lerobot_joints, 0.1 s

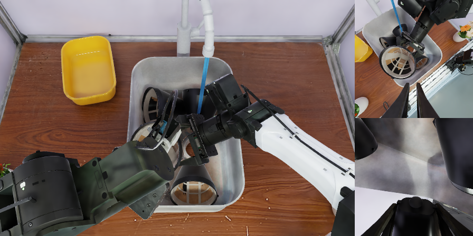R joints 32 97 73 -37 -50 109, 259 13 187, -17 81 -56, -91 -35 -22, 74. L joints -68 79 101 -81 -15 -25, 156 45 338, 42 -36 -83, -62 -79 2, 15. Camera 5 9 853, 45 -1 -89, 0 -100 1
{"right_j1.pos": 32.2, "right_j2.pos": 97.4, "right_j3.pos": 73.0, "right_j4.pos": -36.8, "right_j5.pos": -50.1, "right_j6.pos": 108.7, "right_grip.pos": 79, "left_j1.pos": -67.6, "left_j2.pos": 79.3, "left_j3.pos": 101.4, "left_j4.pos": -80.8, "left_j5.pos": -14.9, "left_j6.pos": -25.4, "left_grip.pos": 17}

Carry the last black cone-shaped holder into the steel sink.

{"right_j1.pos": 32.2, "right_j2.pos": 97.4, "right_j3.pos": 73.0, "right_j4.pos": -36.8, "right_j5.pos": -50.1, "right_j6.pos": 108.7, "right_grip.pos": 36, "left_j1.pos": -68.3, "left_j2.pos": 78.7, "left_j3.pos": 102.3, "left_j4.pos": -82.1, "left_j5.pos": -16.4, "left_j6.pos": -26.4, "left_grip.pos": 17}
